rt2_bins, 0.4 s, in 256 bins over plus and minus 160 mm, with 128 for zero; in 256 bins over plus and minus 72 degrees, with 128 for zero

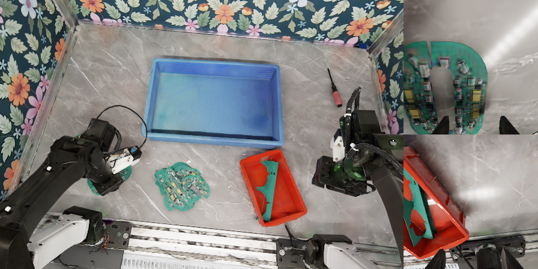R 169 -291 153, -1 0 -100, -17 -99 0, 49. L 142 286 33, -4 -1 -100, -73 -69 3, 47. Camera -10 16 824, 38 2 -92, 10 -99 2

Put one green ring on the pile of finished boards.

0 128 128 128 128 128 128 121 128 128 128 128 128 128 125
